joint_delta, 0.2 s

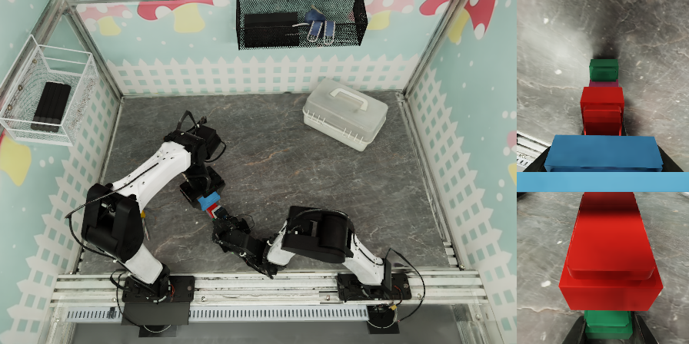R joints 76 126 49 52 34 15, 203 141 13, 72 60 -36, 64 -77 1, 31. L joints -26 94 73 -73 8 -65, 233 165 109, -12 -9 -99, 64 -77 -1, 63. Camera -165 4 948, 50 1 -86, -1 -100 -2

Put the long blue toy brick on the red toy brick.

R500500500500500500469 L496497491506499495459
